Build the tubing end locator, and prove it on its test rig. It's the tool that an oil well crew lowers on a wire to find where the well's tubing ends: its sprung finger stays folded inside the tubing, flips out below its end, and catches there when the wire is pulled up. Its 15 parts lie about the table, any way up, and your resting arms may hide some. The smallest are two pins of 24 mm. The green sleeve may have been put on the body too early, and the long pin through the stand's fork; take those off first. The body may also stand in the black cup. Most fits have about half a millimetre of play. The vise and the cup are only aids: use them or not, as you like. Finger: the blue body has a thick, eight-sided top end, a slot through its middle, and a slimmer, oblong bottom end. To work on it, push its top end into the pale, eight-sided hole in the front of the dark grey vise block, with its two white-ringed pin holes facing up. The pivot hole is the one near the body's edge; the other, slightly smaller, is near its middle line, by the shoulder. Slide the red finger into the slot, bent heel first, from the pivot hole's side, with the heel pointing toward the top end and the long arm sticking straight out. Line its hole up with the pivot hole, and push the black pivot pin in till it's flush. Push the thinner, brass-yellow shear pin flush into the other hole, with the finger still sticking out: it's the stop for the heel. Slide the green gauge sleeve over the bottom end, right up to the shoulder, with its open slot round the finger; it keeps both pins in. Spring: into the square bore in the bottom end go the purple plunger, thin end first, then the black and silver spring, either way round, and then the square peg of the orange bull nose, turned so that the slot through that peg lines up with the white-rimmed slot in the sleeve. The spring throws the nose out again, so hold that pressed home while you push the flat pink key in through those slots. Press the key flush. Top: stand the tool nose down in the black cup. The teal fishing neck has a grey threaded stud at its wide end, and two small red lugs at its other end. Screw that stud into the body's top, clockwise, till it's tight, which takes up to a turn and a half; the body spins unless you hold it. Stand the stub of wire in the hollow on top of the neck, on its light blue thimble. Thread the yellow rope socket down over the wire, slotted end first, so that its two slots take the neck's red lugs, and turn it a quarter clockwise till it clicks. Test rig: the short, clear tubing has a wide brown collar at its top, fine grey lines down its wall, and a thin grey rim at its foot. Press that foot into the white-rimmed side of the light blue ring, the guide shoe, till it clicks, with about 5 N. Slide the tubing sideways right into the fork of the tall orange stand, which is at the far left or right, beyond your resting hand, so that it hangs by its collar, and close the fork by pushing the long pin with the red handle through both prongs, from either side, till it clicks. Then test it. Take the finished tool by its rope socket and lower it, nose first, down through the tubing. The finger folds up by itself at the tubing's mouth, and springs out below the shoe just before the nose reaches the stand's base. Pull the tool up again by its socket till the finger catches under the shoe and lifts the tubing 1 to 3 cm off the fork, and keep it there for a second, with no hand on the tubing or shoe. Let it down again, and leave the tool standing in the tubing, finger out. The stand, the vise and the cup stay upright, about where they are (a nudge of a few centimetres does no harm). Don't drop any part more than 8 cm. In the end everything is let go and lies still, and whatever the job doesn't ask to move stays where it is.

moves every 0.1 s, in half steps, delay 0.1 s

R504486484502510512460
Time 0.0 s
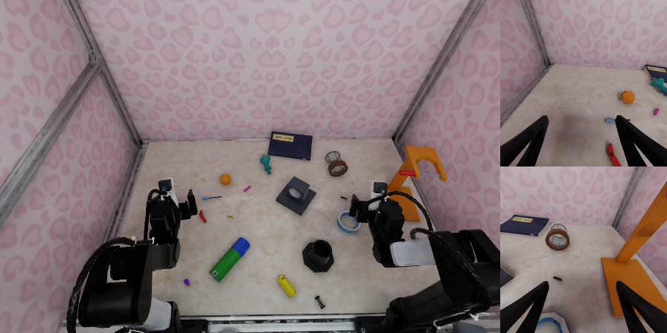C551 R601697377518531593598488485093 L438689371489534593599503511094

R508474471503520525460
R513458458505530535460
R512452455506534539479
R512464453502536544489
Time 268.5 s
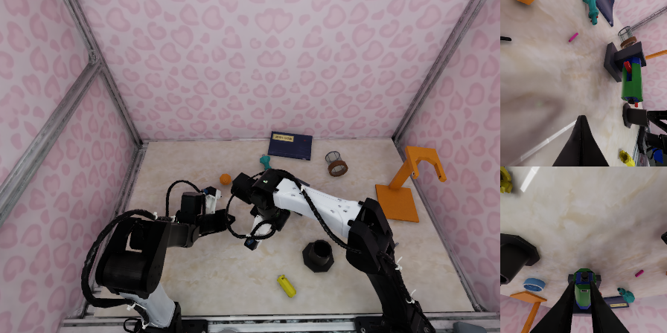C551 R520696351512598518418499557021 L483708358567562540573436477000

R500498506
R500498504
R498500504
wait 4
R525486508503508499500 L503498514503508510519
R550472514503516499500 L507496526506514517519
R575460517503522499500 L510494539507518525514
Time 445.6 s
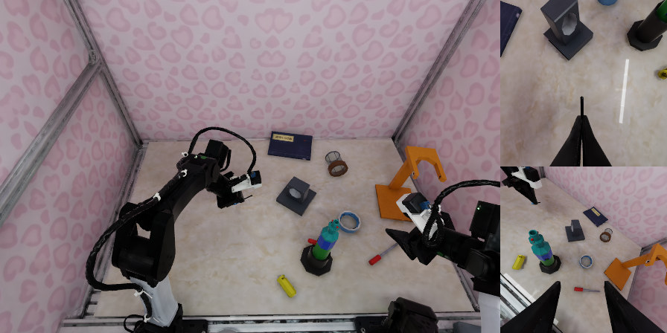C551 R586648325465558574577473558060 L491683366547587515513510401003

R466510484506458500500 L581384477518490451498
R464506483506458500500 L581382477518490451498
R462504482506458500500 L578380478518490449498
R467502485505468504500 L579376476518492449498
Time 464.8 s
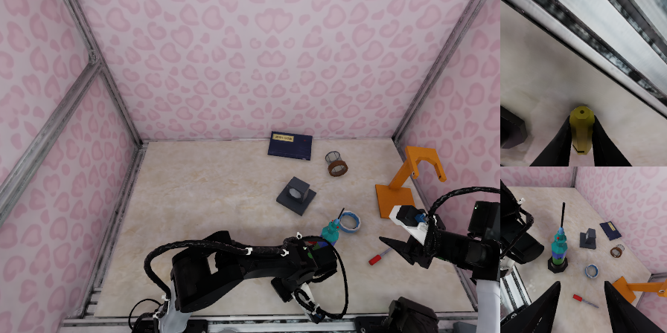C551 R580649323447555565558467575060 L528712308500600506414503448027

L498500499500500500474
L500498500500500500474
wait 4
R502472512509498506500 L500474500
R502446522516494509500 L499448502
R501420530524492514500 L505420504499494491490
R493406534529486518500 L513394510497490481490
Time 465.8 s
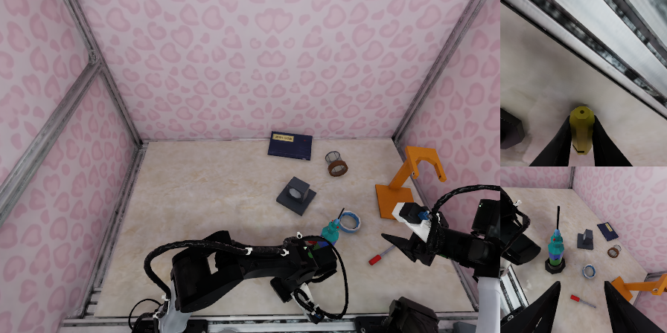C551 R581646325447552567559465573060 L527711307498600505414501448027

R489430521524488516500 L519378512496484472490
R487454510517488511500 L521374513494480467490
R488474504510492506500 L517390511494480472490
R490478503509494506500 L516394509492482471490
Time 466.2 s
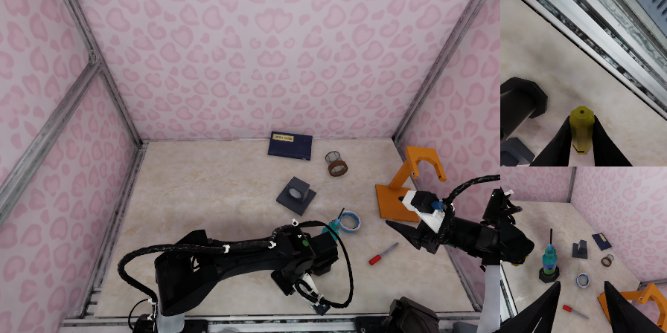C551 R581638328443544569558462572061 L529697309509600503418509443027

R492480503507494505500 L519392508492480471490
R495482502507496505500 L520384510492478467490
R495484502505496504500 L517402507494484472490
R497492501 L517400507495484470490
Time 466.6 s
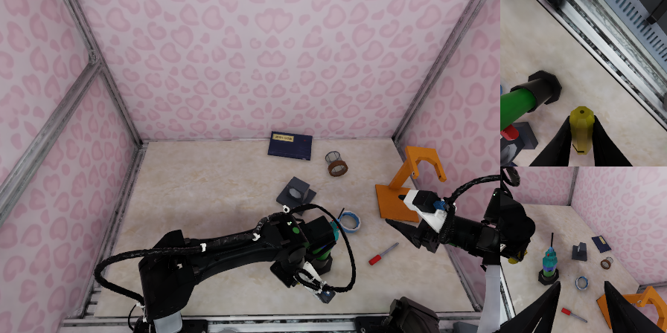C551 R580636328441541569558462572061 L529685310520598501425516436027

R499496502 L519396506493482469490
L522386509493478465490
L525372512492476460490
L523368512493476458490
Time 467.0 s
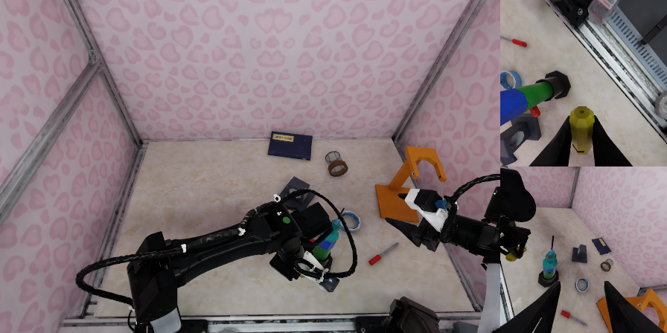C551 R580635329440540569557462572061 L530674311530595499433520429027

L521376511492478460490
L522378509493478458490
L522376509491476458490
L522384509492478460490
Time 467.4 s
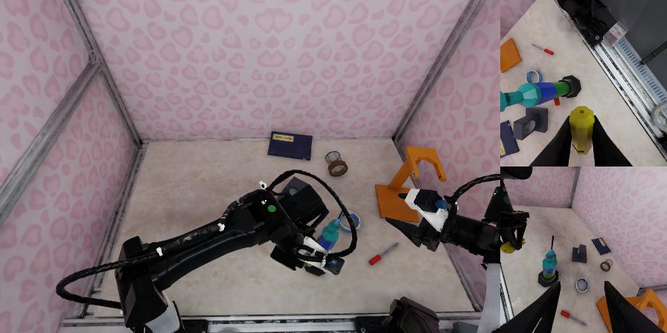C551 R580635329440540569557461572061 L532661313543590500444526421027

L525374512493476454490
L526370515494474450490
L524382514497478455490
L530372516497476449490
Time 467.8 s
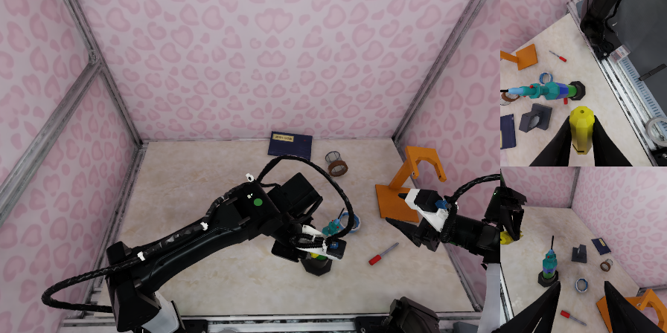C551 R580635329440540569557461572061 L532651314554584500458528414027

L533364520497474443490
L534358522495470438490
L535352525497468434490
L535360525495468433490
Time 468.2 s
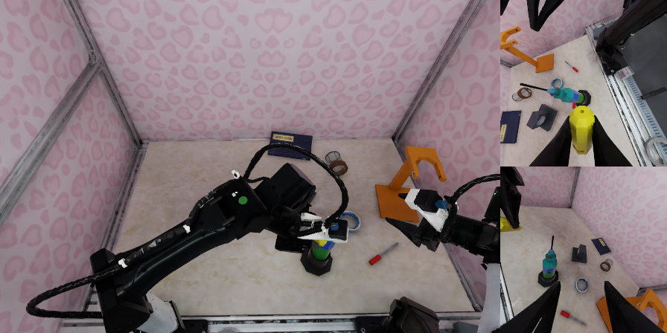C551 R580635329440540569557461572061 L534642315566575504472529409027

L533372524494468435490
L532382528494466435490
L531380530495464433490
L528376531497464432490
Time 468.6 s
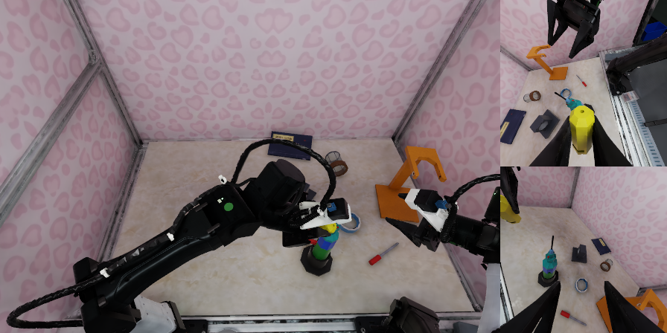C551 R580635329440540569557461572061 L538632317580558513496527404027

L526372532498462430490
L525372528499462428490
L523372529499462428490
L518372529500462426490
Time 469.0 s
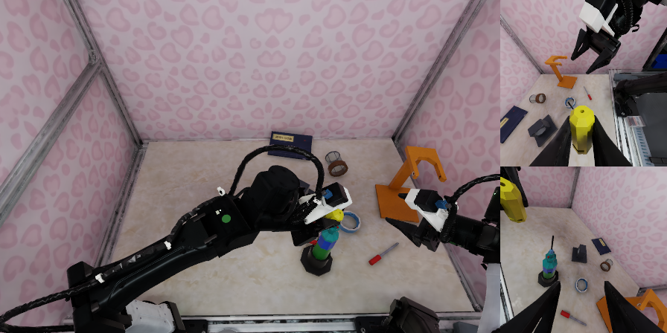C551 R580635329440540569557461572061 L541628319587542524517519403027

L515370532500460425490
L511382532503464430490
L509388532505468435490
L504404532507476447490
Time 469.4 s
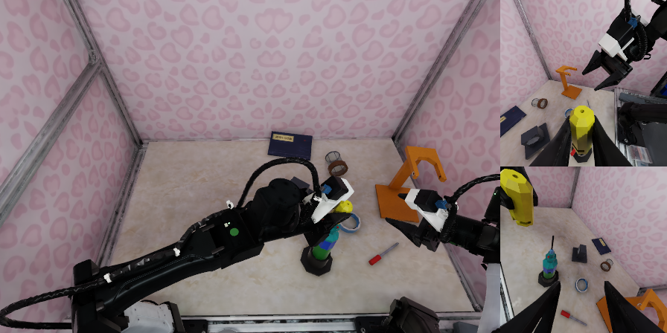C551 R580635329440540569557461572061 L546625321589529535533511406027

L506420528508484458490
L507438525509490467490
L508452523509492473490
L507458520508492475490
